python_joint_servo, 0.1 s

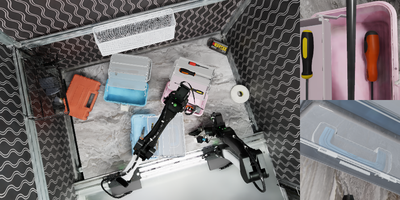R joints 0 71 12 -16 -62 -96, 149 -158 46, 12 88 -46, 95 4 32, 0. L joints -49 142 142 -65 15 77, 341 -157 131, 6 -48 -88, -76 55 -35, 6. Camera 212 85 1246, 17 -4 -98, -26 -97 0
right.servo_j([-0.005, 1.243, 0.205, -0.286, -1.074, -1.670])
right.gripper.move(0.000)
left.servo_j([-0.863, 2.478, 2.470, -1.138, 0.268, 1.346])
left.gripper.move(0.006)

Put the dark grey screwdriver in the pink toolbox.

left.servo_j([-0.870, 2.541, 2.434, -1.061, 0.237, 1.393])
left.gripper.move(0.000)
